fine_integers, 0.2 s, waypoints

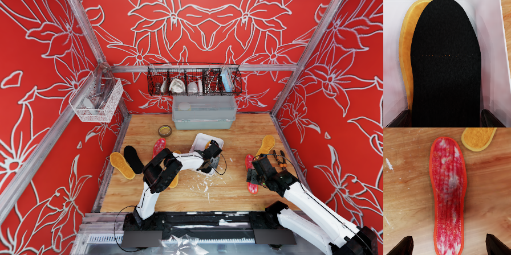R 194 -269 92, 49 -10 -86, -19 -98 1, 78. L 334 -34 24, 51 -22 -83, -39 -92 1, 74. Camera -133 76 886, 64 0 -77, -1 -100 0
19398,-26924,9195,29647,-2886,7986,7848,33376,-3442,2407,28379,-5697,8533,7430

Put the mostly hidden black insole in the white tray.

19347,-26907,9142,29613,-3077,8007,7938,33251,-2034,8277,28355,-5723,8585,9062
